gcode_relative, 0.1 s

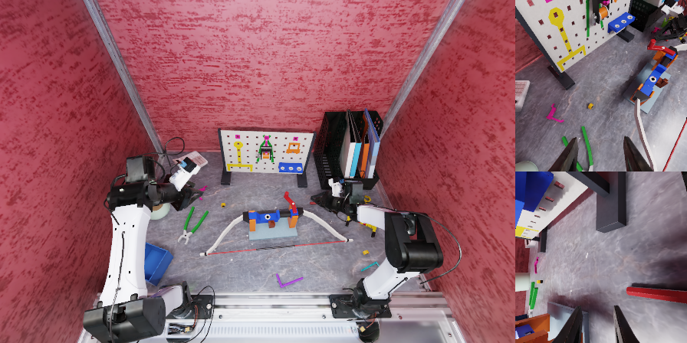R 396 -210 67, 55 60 -59, 0 -70 -71, 29. L 290 255 295, 55 -54 -64, -71 -70 -1, 44. Camera -111 64 879, 63 -2 -77, -1 -100 2

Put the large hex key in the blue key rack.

T1 G91 G1 X-2.9 Y-9.2 Z-0.3 A-3.8 B-0.3 C-0.5 S29.1
T2 G91 G1 X0.0 Y0.0 Z0.0 A0.0 B0.0 C0.0 S43.6
